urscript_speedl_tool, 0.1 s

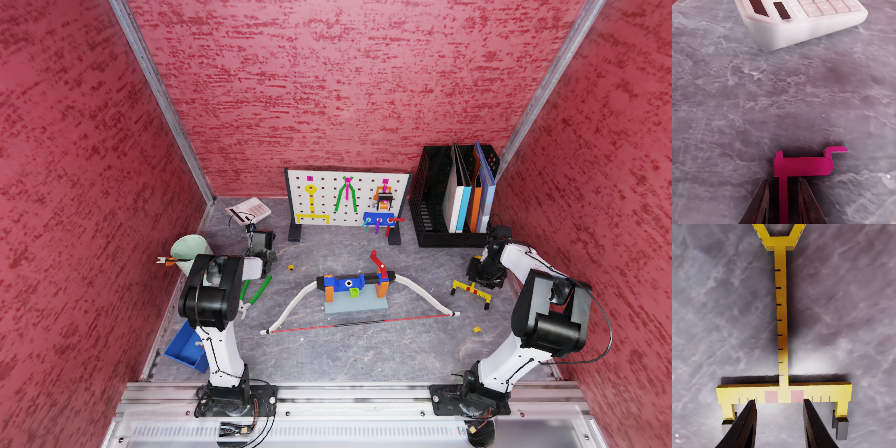R 478 830 441, 9 98 15, 88 -1 -47, 32. L -268 860 569, -30 69 66, 91 1 41, 23. Camera 879, 1 77 63, 100 -2 0

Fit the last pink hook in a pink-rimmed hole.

speedl(in_tool([-0.002, 0.003, 0.004, 0.00, 0.00, 0.00]), a=5) # right
rq_move(172) # right
speedl(in_tool([0.000, 0.000, 0.000, 0.00, 0.00, 0.00]), a=5) # left
rq_move(195) # left
